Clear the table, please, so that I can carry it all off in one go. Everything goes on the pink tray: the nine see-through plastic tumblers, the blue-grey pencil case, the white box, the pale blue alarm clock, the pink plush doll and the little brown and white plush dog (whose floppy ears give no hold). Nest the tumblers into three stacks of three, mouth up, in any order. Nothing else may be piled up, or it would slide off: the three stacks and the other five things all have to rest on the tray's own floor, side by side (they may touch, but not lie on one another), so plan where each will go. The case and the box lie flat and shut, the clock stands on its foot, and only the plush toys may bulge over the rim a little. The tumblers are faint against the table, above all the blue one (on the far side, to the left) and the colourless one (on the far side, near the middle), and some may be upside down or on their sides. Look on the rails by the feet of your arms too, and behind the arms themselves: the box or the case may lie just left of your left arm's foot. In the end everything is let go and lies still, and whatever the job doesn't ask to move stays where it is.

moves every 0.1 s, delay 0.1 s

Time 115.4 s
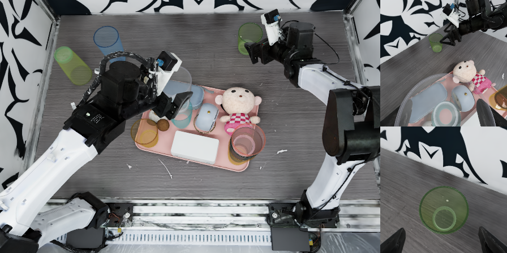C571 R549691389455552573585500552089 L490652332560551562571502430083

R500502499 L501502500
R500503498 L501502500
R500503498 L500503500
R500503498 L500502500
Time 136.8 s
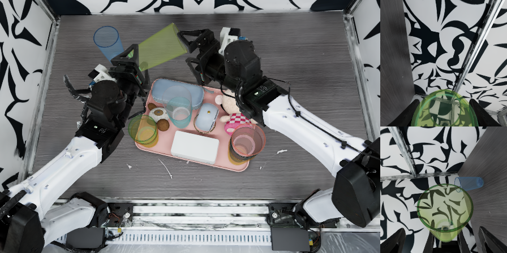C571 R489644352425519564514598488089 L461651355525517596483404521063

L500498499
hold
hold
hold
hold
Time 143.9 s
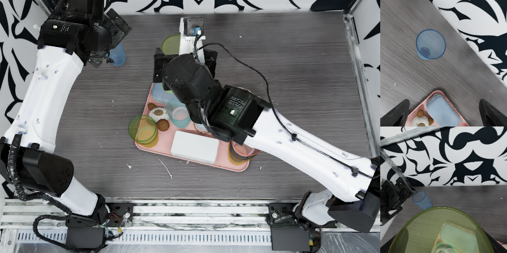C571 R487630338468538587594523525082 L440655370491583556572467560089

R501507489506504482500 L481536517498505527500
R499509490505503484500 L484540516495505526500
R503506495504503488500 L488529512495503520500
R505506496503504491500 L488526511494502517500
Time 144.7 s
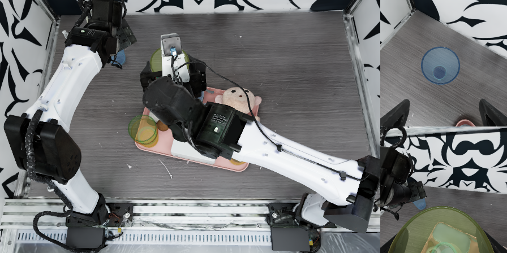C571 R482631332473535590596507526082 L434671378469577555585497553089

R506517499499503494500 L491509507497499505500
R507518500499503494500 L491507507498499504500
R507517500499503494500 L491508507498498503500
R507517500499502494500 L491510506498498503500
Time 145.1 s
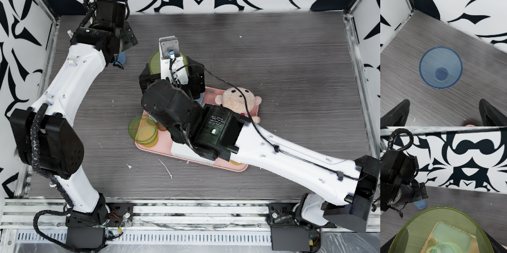C571 R482633332474535590596506526082 L433674380467577555586501552089

R507517499499502494500 L490510506498498502500
R507516499499502494500 L489510506497498502500
R507513499499502495500 L489509504497498502500
R507511499499502495500 L491508502497498502500
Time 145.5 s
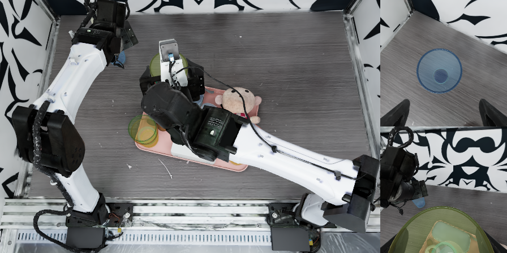C571 R482635332474535590596505526082 L433675382466576555586501552089

R508511500499502495500 L493505501497498502500
R508511500499502495500 L493505501497498501500
R508511500499502495500 L493505500497498501500
R507508500499502495500 L493505500497498502500
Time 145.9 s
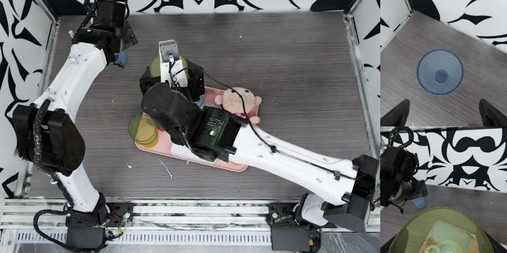C571 R482636332474536590597504526082 L432676382466576555586501552089

R506504500500502497500 L494506499497498502500
R506502500500502497500 L495505498497499501500
R504502499 L496503497
R503501499 L497500497
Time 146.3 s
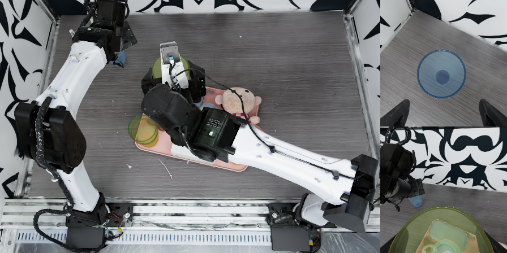C571 R483637332477536590597502524082 L431677383465577553585502553089

R502501499
hold
hold
L501498501
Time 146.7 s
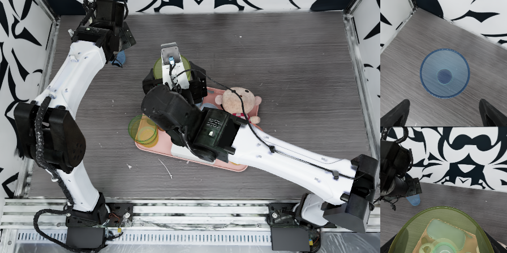C571 R484638332478537590597501523082 L430678382465578552585503553089

L501498501
hold
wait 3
R500505502500500502500 L500505503
R500511503 L499511506502500500500
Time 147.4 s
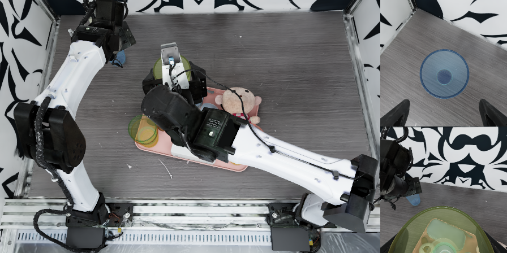C571 R484638332478537590597500523082 L431677382465578552585503553089

R499521504500500503500 L497521510
R498524505501500505500 L494531514
R497526506501500507500 L489538516499500501500
R496526505501500507500 L486537517
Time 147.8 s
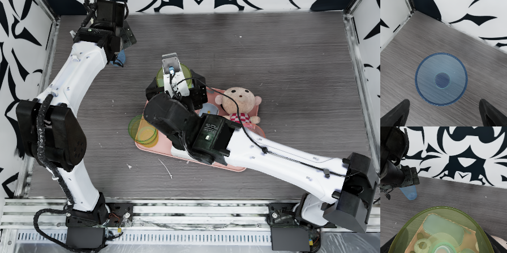C571 R484649331480540589597497524082 L430680385465576554585502553089

R495523505501500508500 L487528517498500500500
R495523506501500508500 L490518517
R495521506501500507500 L494509517
R495519506500499506500 L496503516502502498500
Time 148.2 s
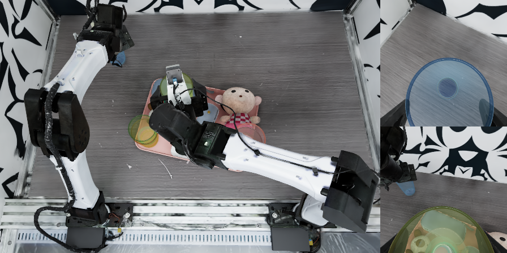C571 R485658331479539590597498523082 L425689389462577551584506554089

R494516506500499505500 L497502514502502498500
R494516506500499504500 L496504513501501498500
R494513506499500503500 L498505511
R495512506 L499505508
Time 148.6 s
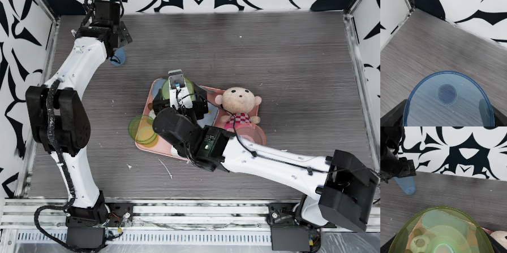C571 R485662331478538590597500524082 L424689393462577552584506554089

R495510506 L501505504
R495508506 L502505503500501497500
R496509506 L501505502500501497500
R496509506 L501506502500501497500
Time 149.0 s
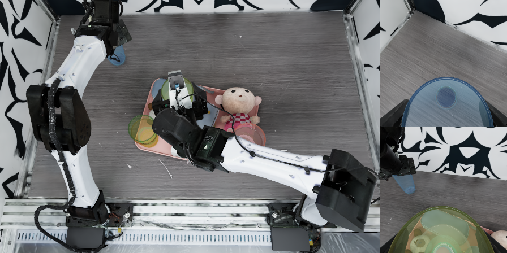C571 R485663331478538590597500523082 L423689394462576552584505554089

R496510506499500502514 L501505502
R496510506499499501508 L501504502
R497510505499499501506 L501503502
R497511505 L501501502
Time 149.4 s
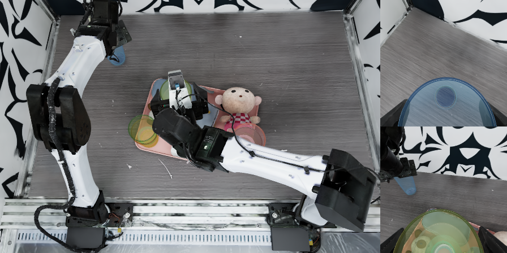C571 R484663331478537590597501523089 L423690394464578552585504553089

R500507504497500498500 L500499502501500500494
R503503502496500495500 L499499501501500500494
R504488501496500494500 L499500501500500500488
R502471500496499495500 L499500500500500500488
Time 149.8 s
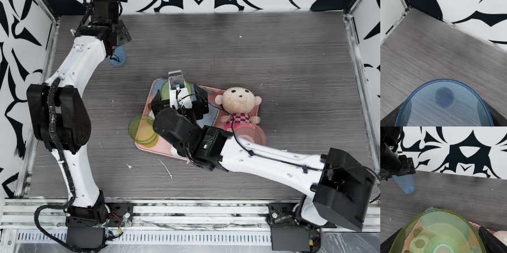C571 R485664331479539590597499523089 L424690395465577553585503553083

R500456501498499499500 L499495496498500501488
R501451501499499502500 L499489493496500501494
R504466500 L498489493496500501494
R514475497500499502500 L506478487497501501494
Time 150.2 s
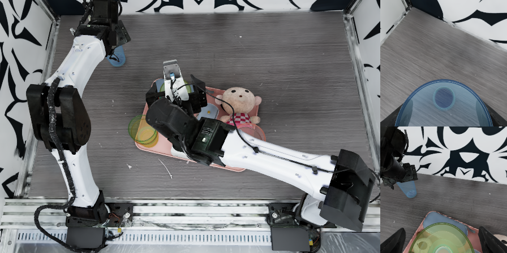C571 R483654332479540589597499524089 L424689394464578552585504553081

R524480494500498503500 L512471481499502501504
R522483495 L512472482
R527488494499498501500 L516461476501503500500
R528495492 L520454470502503500500
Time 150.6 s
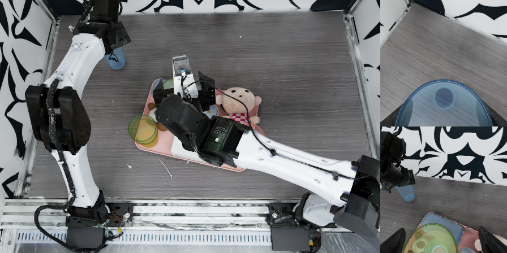C571 R489649331478539590597502523089 L424688391465580549585506552081

R535503490497497498500 L523452463501504500500
R527501492498498498500 L517461469501503501500
R527498492496497498500 L516465468500502501500
R528501490493496497500 L515468465499502501500
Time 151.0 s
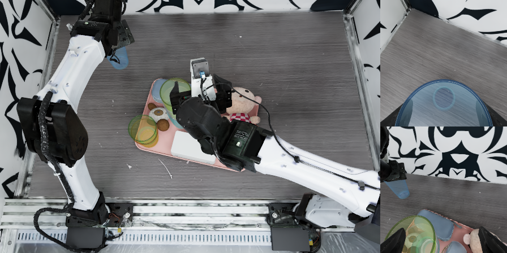C571 R498649329478540589597502524089 L431677385468579551588505547081

R536507488490496496500 L518466459498503501500
R528506489491496496500 L514468466
R528506488491496497500 L513465465501502501500
R529508487490496497500 L513466463501501501500
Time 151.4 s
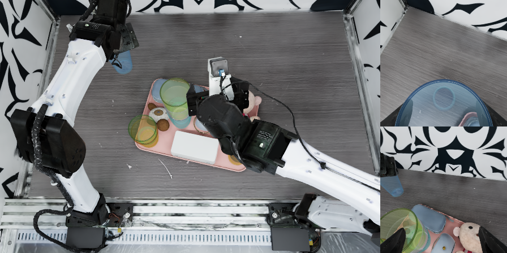C571 R507648327477545586597502525089 L437671377470580551590506543081

R536510486489496497500 L515466458500502501500
R527506488491496498500 L511471466
R526506486490496497500 L510471464501501502500
R527509485488495495500 L509473462501501502500
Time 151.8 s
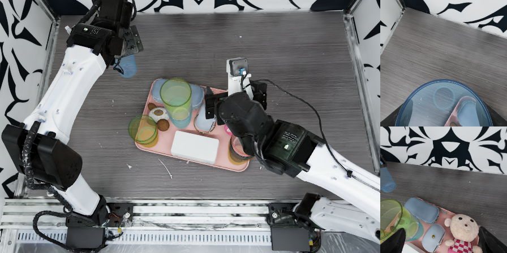C571 R517648324476551583597503526089 L443663369473581553592505538081

R535511483486495494500 L511471456501502502500
R538508481485495494500 L513469451502502501500
R537507478484494494500 L511469449503502501500
R534507477483493493500 L509472449503501502500
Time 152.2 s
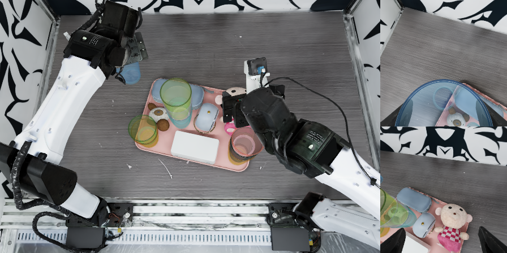C571 R528650321478561576597503526089 L449657359476580555594505534081

R532504477483493494500 L506478448502501502500
R531500477485493495500 L504482448
R531499476485493496500 L502485447501500502500
R520499479489494497500 L497488460
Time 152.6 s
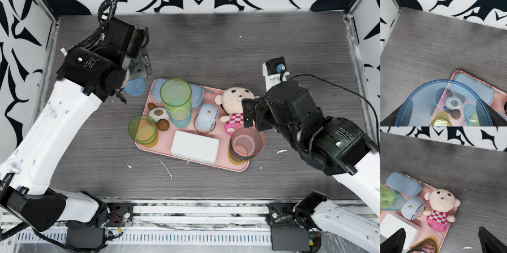C571 R539652317481572566596501527089 L454650345480579558596504529081

R519499479491494498500 L497490460502499502500
R521501478493494499500 L498492458502499502500
R528499478494496500500 L500493451
R520499482496496500500 L497492462
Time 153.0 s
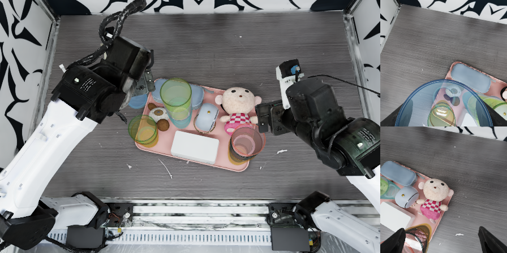C571 R548652313482577561596502527089 L457648334482579559597503525081

R517504481497495499500 L494494467502497501500
R516509481497495499500 L493499471502497502500
R519511481497496499500 L494501471502498502500
R516509482498496500500 L496500473502498502500
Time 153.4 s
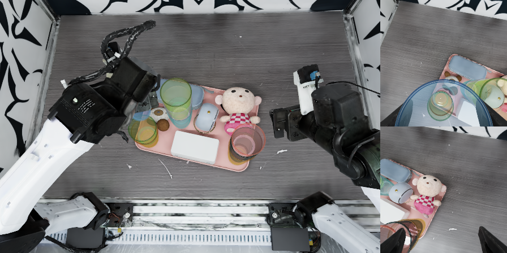C571 R555651310482577561596501526089 L460647325484579560597502523081

R508507486498495500500 L492498480503497502500
R505509489497496500500 L490501486502496503500
R503510490496496500500 L488504489502497503500
R503511491496497501500 L489505490502497503500
